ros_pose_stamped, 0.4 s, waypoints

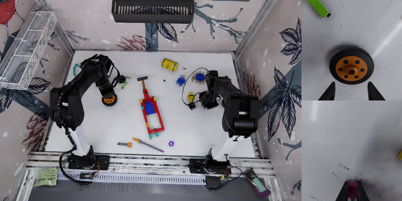R 324 -308 18, -2 -1 -100, 93 38 -2, 14. L 358 242 75, 1 0 -100, -86 -52 -1, 46. Camera -100 -22 908, 45 3 -89, 4 -100 -1
right_pose: {position: {x: 0.3243, y: -0.3077, z: 0.0185}, orientation: {x: -0.558, y: -0.830, z: 0.007, w: 0.005}}
right_gripper: {position: 0.0140}
left_pose: {position: {x: 0.3580, y: 0.2419, z: 0.0752}, orientation: {x: -0.871, y: 0.492, z: -0.004, w: 0.004}}
left_gripper: {position: 0.0462}

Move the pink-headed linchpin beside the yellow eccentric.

right_pose: {position: {x: 0.3249, y: -0.3072, z: 0.0143}, orientation: {x: -0.552, y: -0.834, z: -0.001, w: 0.001}}
right_gripper: {position: 0.0000}
left_pose: {position: {x: 0.3579, y: 0.2418, z: 0.0752}, orientation: {x: -0.871, y: 0.492, z: -0.004, w: 0.003}}
left_gripper: {position: 0.0464}
